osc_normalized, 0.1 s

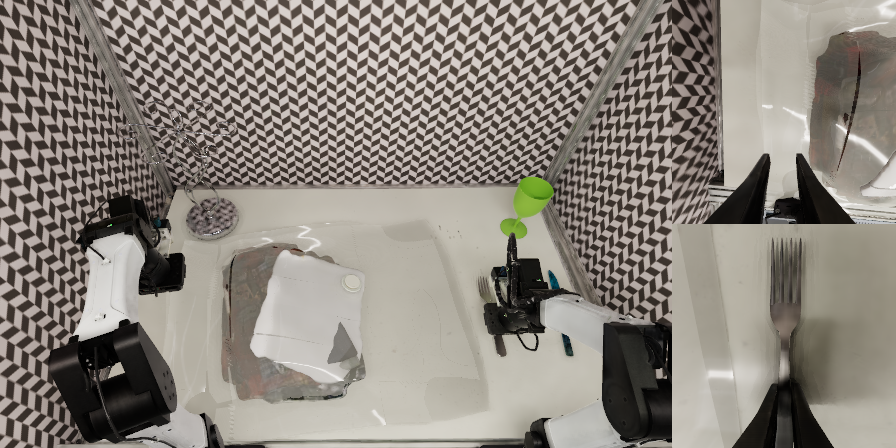R 289 -304 14, 30 1 -95, 3 -100 0, 15. L 304 413 165, 21 3 -98, 14 -99 0, 25. Camera -109 67 878, 63 0 -78, 0 -100 0

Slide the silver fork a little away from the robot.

[0.000, 0.000, 0.000, 0.000, 0.000, 0.000, 1.00, 0.000, 0.000, 0.000, 0.000, 0.000, 0.000, 0.45]
